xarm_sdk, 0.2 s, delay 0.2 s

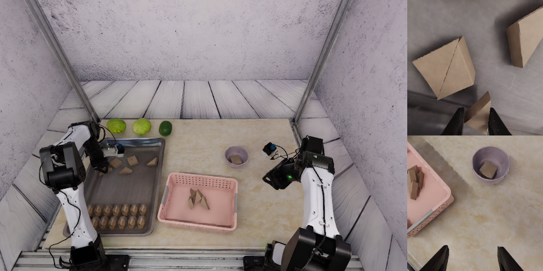R 266 -312 190, 43 37 -82, 64 -77 -1, 55. L 394 407 33, -11 -4 -99, -85 -51 11, 24. Camera -166 -79 887, 67 2 -74, 1 -100 -2
right.set_servo_cartesian([266.2, -311.9, 190.4, -179.6, -34.6, 39.6])
right.set_gripper_position(539)
left.set_servo_cartesian([393.8, 406.7, 33.0, 173.6, 1.2, -59.4])
left.set_gripper_position(237)

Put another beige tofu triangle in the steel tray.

right.set_servo_cartesian([266.3, -311.8, 190.6, -179.6, -34.6, 39.6])
right.set_gripper_position(548)
left.set_servo_cartesian([390.6, 407.0, 23.2, 171.9, 1.4, -60.1])
left.set_gripper_position(235)
